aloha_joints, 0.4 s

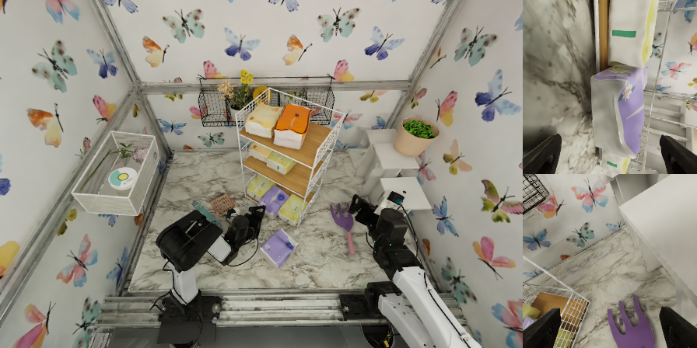R joints 3 39 22 -1 10 29, 296 -318 196, 94 -11 -32, -24 -88 -41, 89. L joints -39 106 23 61 -4 -92, 327 64 52, 77 -52 -37, 31 -20 93, 85. Camera -118 60 878, 63 0 -77, -1 -100 -1
[-0.683, 1.851, 0.400, 1.067, -0.071, -1.610, 0.95, 0.057, 0.679, 0.375, -0.025, 0.170, 0.513, 1.00]

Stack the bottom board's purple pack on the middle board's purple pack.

[-0.682, 1.932, 0.556, 0.961, -0.072, -1.606, 0.95, 0.057, 0.679, 0.375, -0.025, 0.170, 0.513, 1.00]
